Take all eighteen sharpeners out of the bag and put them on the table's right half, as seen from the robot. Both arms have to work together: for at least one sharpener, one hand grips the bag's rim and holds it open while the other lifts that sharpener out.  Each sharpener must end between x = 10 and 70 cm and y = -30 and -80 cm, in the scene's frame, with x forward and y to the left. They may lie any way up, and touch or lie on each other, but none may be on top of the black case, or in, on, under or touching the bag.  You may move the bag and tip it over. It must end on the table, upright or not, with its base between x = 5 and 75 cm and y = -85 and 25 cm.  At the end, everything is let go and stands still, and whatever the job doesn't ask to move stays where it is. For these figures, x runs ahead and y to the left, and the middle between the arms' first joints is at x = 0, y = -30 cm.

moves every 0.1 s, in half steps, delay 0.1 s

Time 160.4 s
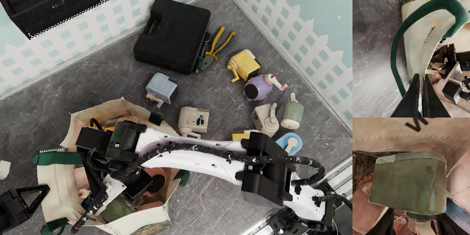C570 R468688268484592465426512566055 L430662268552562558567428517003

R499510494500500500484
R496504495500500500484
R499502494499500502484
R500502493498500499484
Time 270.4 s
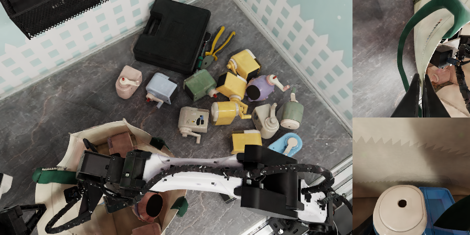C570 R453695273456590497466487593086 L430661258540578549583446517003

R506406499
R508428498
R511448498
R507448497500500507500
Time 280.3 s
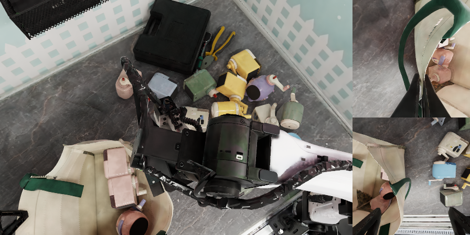C570 R496642277475595521589514543094 L421661254547579540585448501003

R432478469521504511500
R414478460522502514500
R428486468519502512500
R433500472520504510500
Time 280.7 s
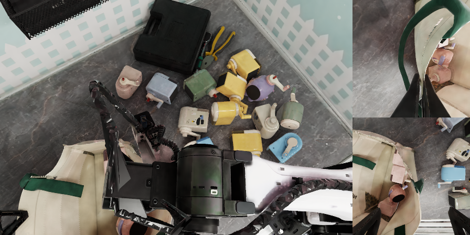C570 R488640272473592527588513545094 L421661254547578540585448501003

R433510474519506507500
R420518466520504510500
R431516471516502508500
R439530476515504507500
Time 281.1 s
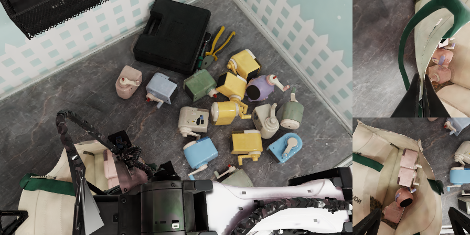C570 R479644266473590534589509545094 L421661254547578540585448501003

R440536483515506507500
R435548480513506506500
R437540479512504507500
R443550485507504507500
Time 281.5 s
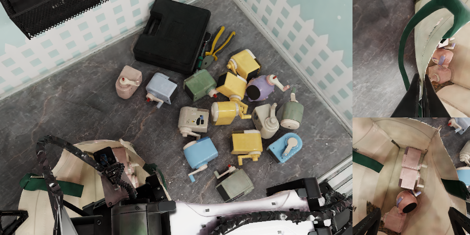C570 R473653263478590539590503544094 L421661254547578540585448501003

R449552494506506506500
R449564498506508506500
R456562498506506502500
R462574507506506499500
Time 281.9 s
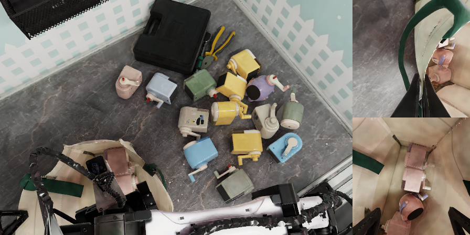C570 R468663262482590540591500541094 L421661254547578540585448502003

R469576516503508499500
R470580521501510498500
R469570519500508500500
R471566520500508500500
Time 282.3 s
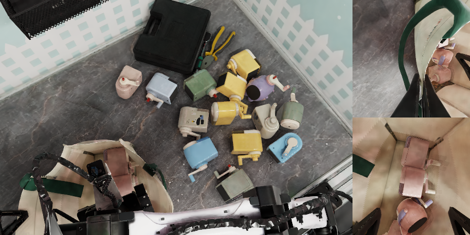C570 R467674264487590541593496538094 L421661254547578540585448502003

R478558517497508501500
R480552513497506501500
R482548510497506501500
R481544507
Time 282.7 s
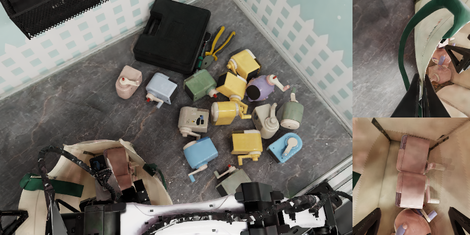C570 R466680267490591541594494534094 L421661254547578540585448502003

R483540504497504501500
R483536504
R483534504
R483534504497502501500
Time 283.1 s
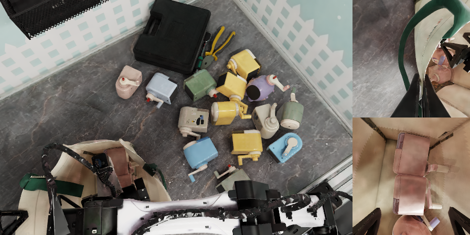C570 R466684269493591541594493532094 L421661254547578540585448502003

R483534504
R485530502
R484520499
R483516497
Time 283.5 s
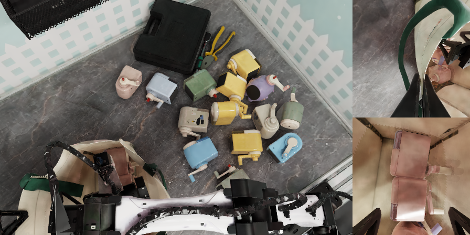C570 R466687270494591540595492531094 L421661254547578540585448502003

R483514497
R484514495
R486514496
R488512497
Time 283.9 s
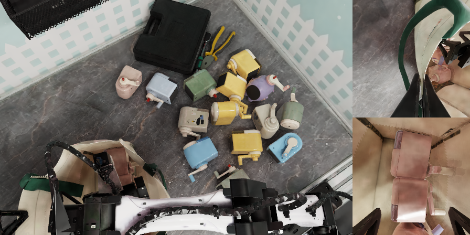C570 R465687270494592540595493531094 L421661254547578540585448502003

R490508496
R495504497
hold
R497496498
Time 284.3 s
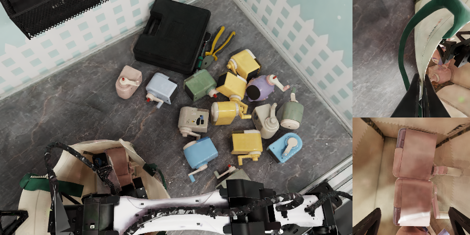C570 R464689270493592540595493531094 L421661254547578540585448502003

R498496499
R498494499
R497494501
R497496501
R497494501
R498496499
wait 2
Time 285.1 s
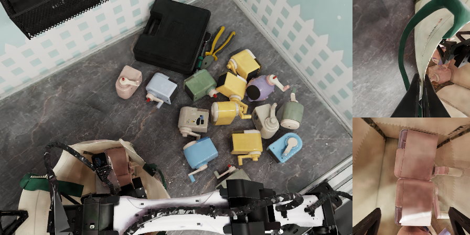C570 R464689270493592540595494531094 L421661254547578540585448502003

hold
R504524512506500494500
R507548523511500490500
R506566532511500490500
R507576538511500490500
R507562538509500494500
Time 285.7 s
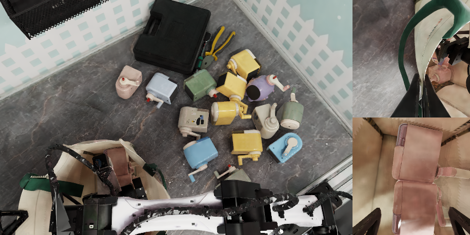C570 R464694271495591541594491532094 L421661254547578540585448502003

R502544534508500498500
R498526525507498500500
R498518518507498500500
R502514515506498499500
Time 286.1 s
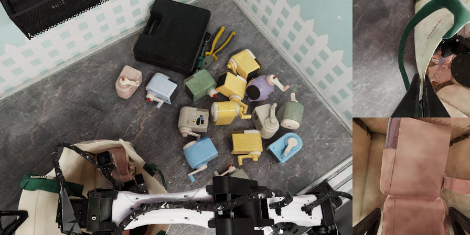C570 R464700274495591541595491531094 L421661254547578540585448502003

R508514514507498497500
R510514514506500494494
R510512514506500494494
R508510514507500497488
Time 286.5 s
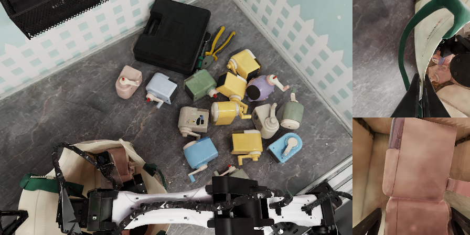C570 R464701274495591542594491532089 L421661254547578540585448502003

R509508513505500496488
R506506509504500498488
R502502504503500499488
R502502504503500499494
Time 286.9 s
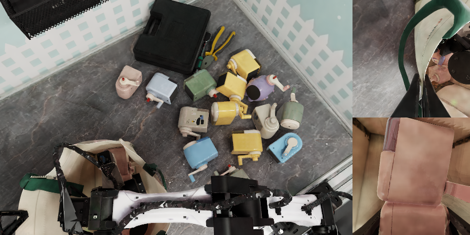C570 R464702275496590543594489531079 L421661254547578540585448502003

R502502504503500499494
R500488504503500499494
R496474502501500498504
R490448501502500504500
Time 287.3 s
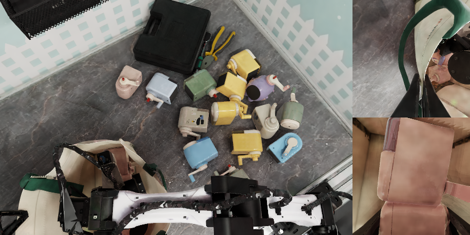C570 R464702275496590543594489532079 L421661254547578540585448502003

R485420498503500507500
R479398496503500514500
R475384494504500517500
R484410495503500514500
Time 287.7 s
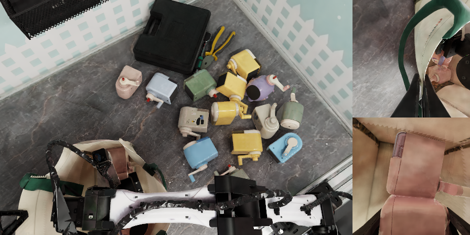C570 R462693275494590543594491532079 L421661254547578540585448502003

R492434495504500509500
R500456496
R498460492
R495460492499502509500
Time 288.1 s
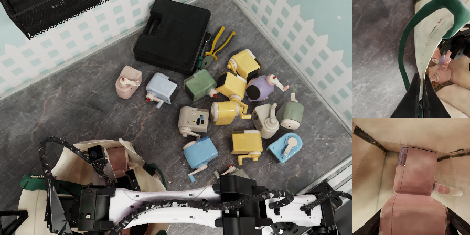C570 R462690276494589545595491531079 L421661254547578540585448502003

R494462491499500509500
R493464493497500508500
R494470494497502508500
R496474495498502506500
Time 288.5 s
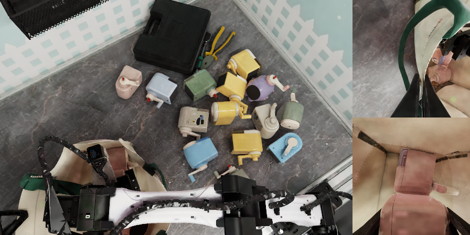C570 R461688276493589545595492531079 L421661254548578540585448502003

R499486494
R500488496
R498490496
R498492496
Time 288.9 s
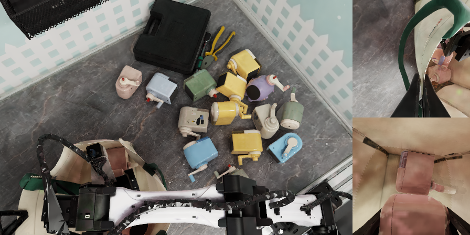C570 R461686276492589545595493530079 L421661254548578540585448502003

R498494496
R498496496
R498500496
hold
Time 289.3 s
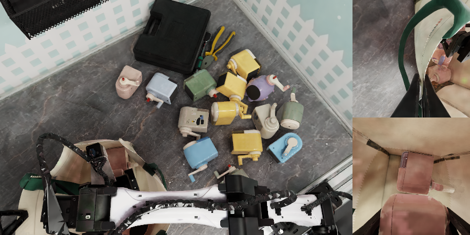C570 R461685276491589545595494530079 L421661254548578540585448502003

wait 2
R500478469506484502500
R502454440512468500500
R511412441516454501500
R514382459519446500500
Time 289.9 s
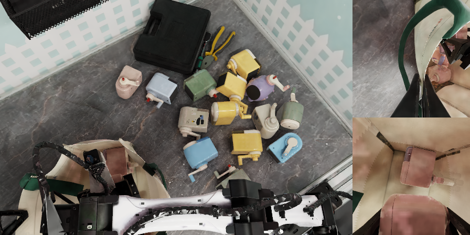C570 R461679267485588545591495541079 L421661254548578540585448502003

R522368507517446499500
R525366542518448497500
R530376569519448493500
R532388577518446490500
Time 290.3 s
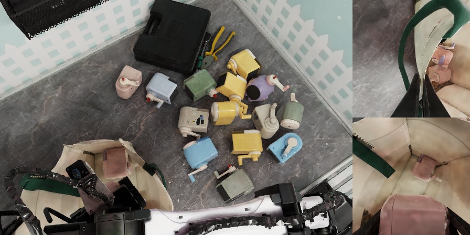C570 R464654267468584544578497563079 L421661254548578540585448502003

R525402587516442489500
R522406589513438491500
R513432588510440492500
R506458584507442493500
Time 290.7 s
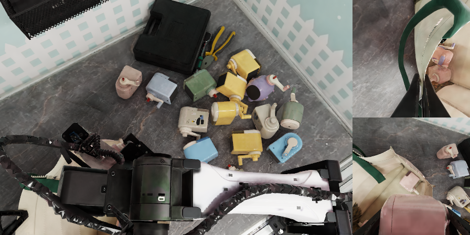C570 R470636283460582541561491579079 L421661254548578540585448502003

R498480574504444493500
R483504572502446494500
R475514574499446497500
R469520575500446500500
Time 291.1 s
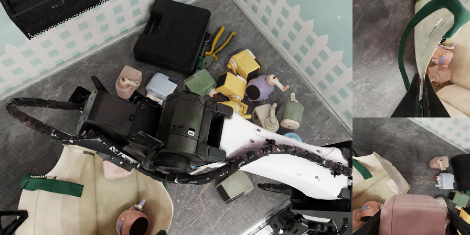C570 R474634295458584534546487588079 L421661254548578540585448502003

R462522552499458502500
R456540548500458500500
R449562551498458499500
R449580562498454496500
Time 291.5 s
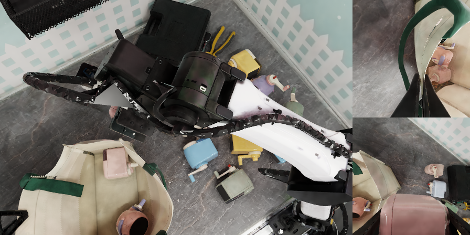C570 R475634306454584528531486594079 L421661254548578540585448502003

R454576558497462498500
R458588556496462495500
R456594543495460497500
R456604543495456497500
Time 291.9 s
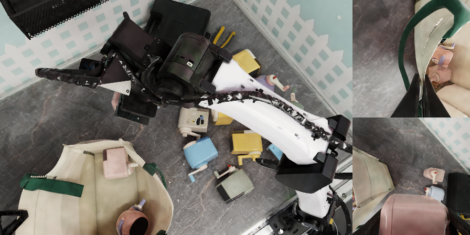C570 R473642315453586521516486598079 L421661254548578540585448502003

R458596533494462498500
R463606533495462497500
R465612530495462497500
R464624527495458497500
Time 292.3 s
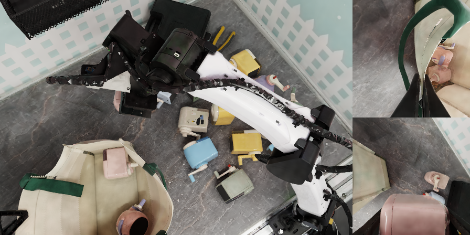C570 R471652319454588512499486599079 L421661254548578540585448502003

R466610524494464498500
R471614520493464500500
R474616515493462500500
R475626513493460500500
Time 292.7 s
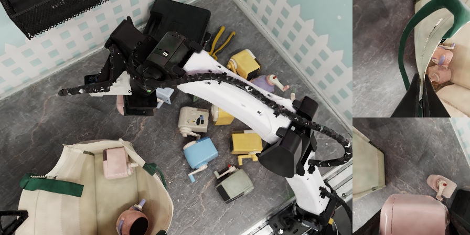C570 R469663322456589506486486598079 L421661254548578540585448502003

R476614511491466499500
R480620506490468501500
R483622504490470501500
R486624500490470501500
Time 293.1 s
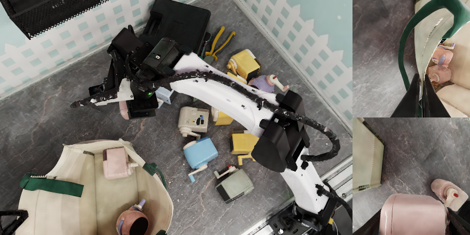C570 R468675323457591500472487595079 L421661254548578540585448502003

R485604502491476504500
R488598500491484504500
R491590499491488504500
R491586499490492505500
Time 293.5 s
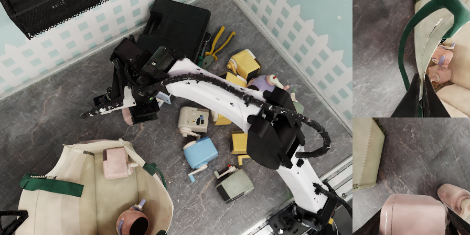C570 R468686323459591496464488592079 L421661254548578540585448502003

R491582499490492505500
R491580499490494505500
R494570498489494502500
R495568497489494502500
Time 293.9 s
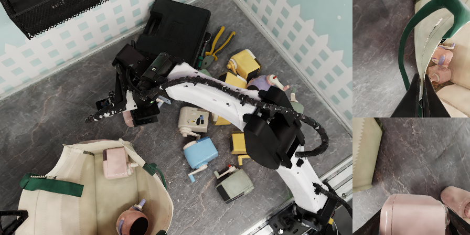C570 R467690324458591496463487592079 L421661254548578540585448502003

R496568495489494502500
R499572494487494501500
R499574494487494501500
R499568494487494501500
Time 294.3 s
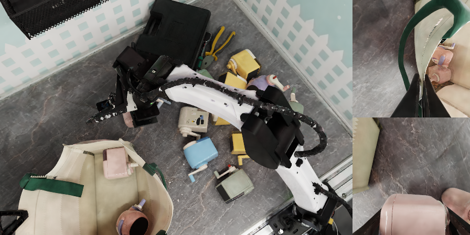C570 R466693324457590497463486592079 L421661254548578540585448502003

R500566493488496500500
R502564494487496499500
R503562492487496499516
R503560492487496499516
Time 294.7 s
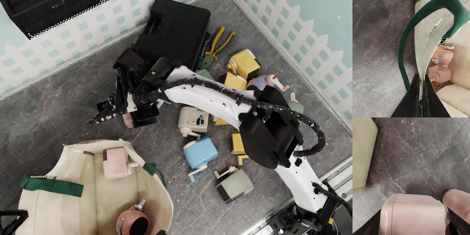C570 R466694324457590497463486592084 L421661254548578540585448502003

R503558492487496499510
R505558492487496499500
R506560490487496499500
R508556491488496497500
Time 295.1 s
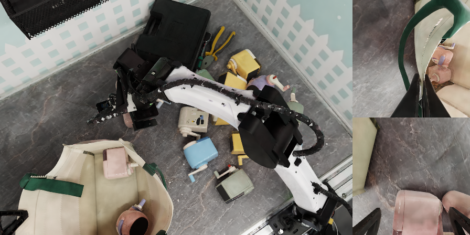C570 R466695324456590496463486592094 L421661254548578540585448502003

R507542493490496496500
R505524492492498497500
R509520489494498494500
R512518489495500492500
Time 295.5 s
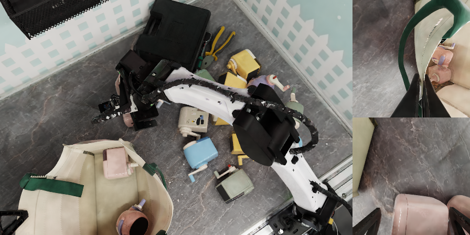C570 R465699325453588493462487592094 L421661254548578540585448502003

R514518490495500492500
R514516490495500492500
R512516489495500492500
R512516489495500492500
R513516491495502492500
R514516492495502492500
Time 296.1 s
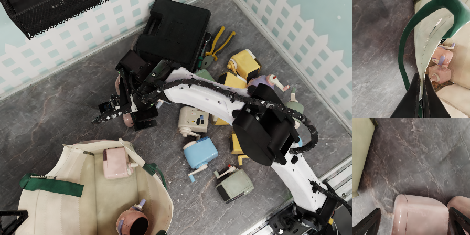C570 R465699325453588493461487591094 L421661254548578540585448502003

R514514492495502492500
R511512493495502492500
hold
R483470513508500510500
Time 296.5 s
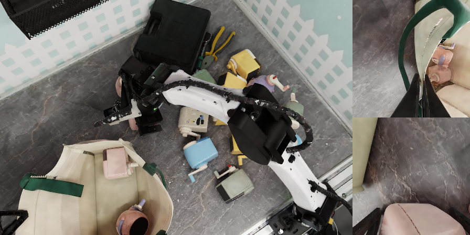C570 R469705322461591487461496592094 L421661254548578540585448502003

R474458522512500515500
R473458523514500516500
R474460522512500515500
R476460520512500515500
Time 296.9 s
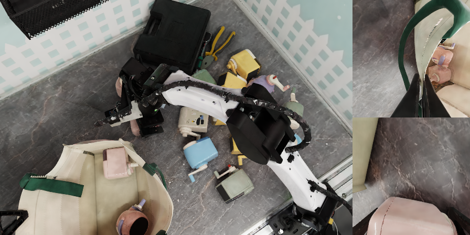C570 R470706321462592487461498592094 L421661254548578540585448502003

R479462518511500512500
R481464514510500511500
R486470510506500509500
R491480506504500505500
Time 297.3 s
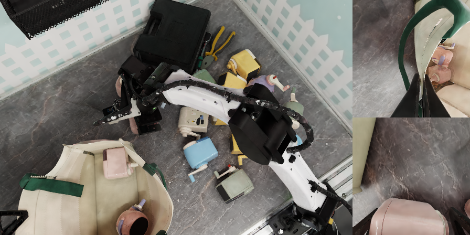C570 R467703323458590490462492592094 L421661254548578540585448502003

R496492502
hold
hold
hold
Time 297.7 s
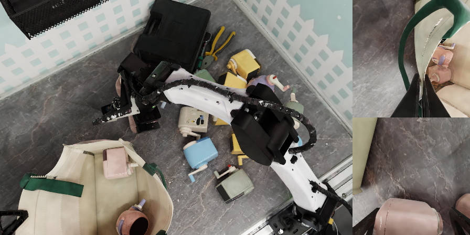C570 R467701324457590491462491592094 L421661254548578540585448502003

R512458500
R524414499
R534374491498492499500
R543354485497488501500
R553360469497484498500
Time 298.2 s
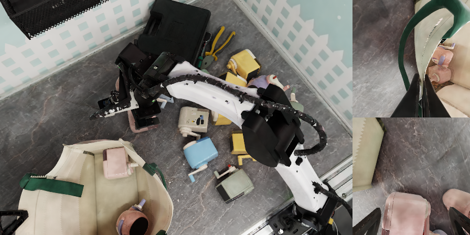C570 R467687324455589493461487591094 L421661254548578540585448502003

R559382447490480494500
R558402423488476490500
R555408409486474491500
R550414394488474493500
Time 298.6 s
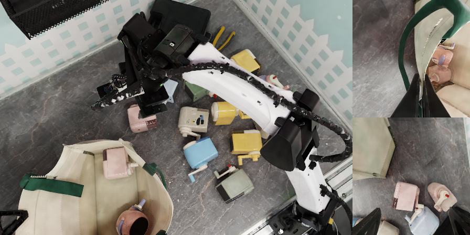C570 R473663322452588493456483588094 L421661254548578540585448502003

R544412381490474494500
R532418367492472495500
R525424362493472496500
R517450371493474493500
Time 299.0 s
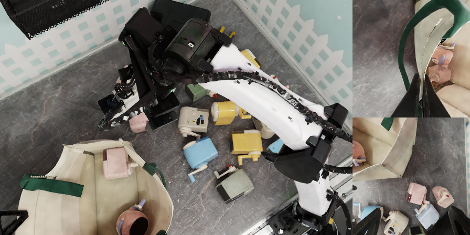C570 R477644304452587488445480581094 L421661254548578540585448502003

R509474385494478491500
R503492398495480490500
R505506432495488490500
R496518439496490488500
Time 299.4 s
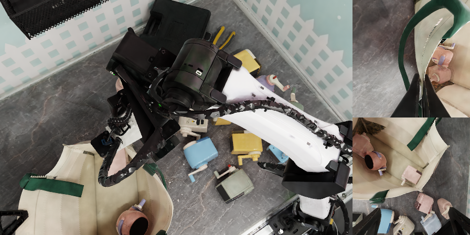C570 R476638289453587483436480574094 L421661254548578540585448502003

R487528438499492487500
R479534425501488487500
R480534438500490488500
R475552449499492487500
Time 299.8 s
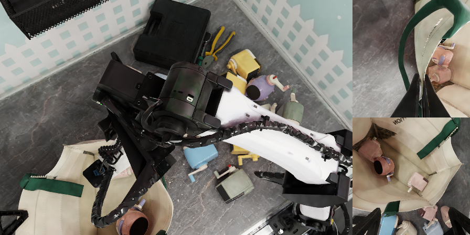C570 R474639276457588480429480568094 L421661254548578540585448502003

R469570459498492485500
R460590455498490480500
R465588461497492479500
R466602460496490476500
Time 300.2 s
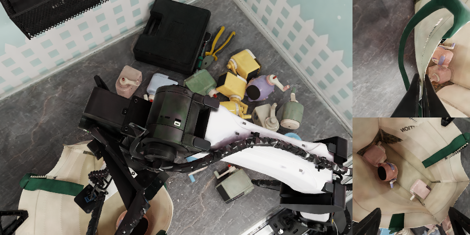C570 R471642271459589479426481565094 L421661254548578540585448502003

R469602466498490477500
R469608464498486477500
R475598468498488477500
R484606469497486475500
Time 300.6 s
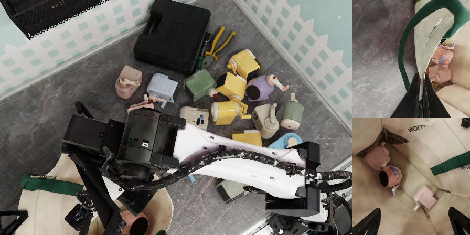C570 R466653264467592476421487560094 L421661254548578540585448502003

R490606470497482475500
R494614465497478472500
R498598470496480476500
R510604469494478472500
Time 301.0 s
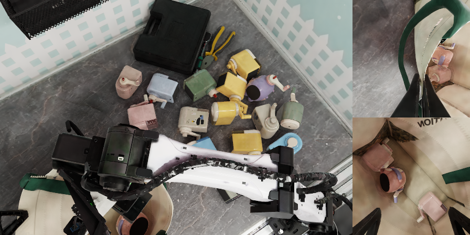C570 R463664261476594474416494554094 L421661254548578540585448502003

R522598469493476470500
R529604469491476466500
R528598470490478468500
R531586470489480469500
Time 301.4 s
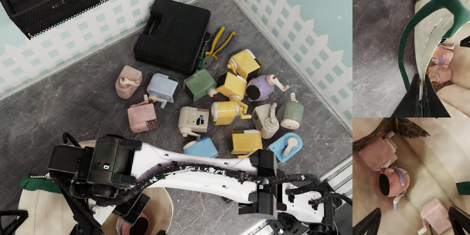C570 R464672259484595473412498548094 L421661254548578540585448502003

R533570471487482473500
R535566470487484473500
R534566472488484474500
R534562472488486474500
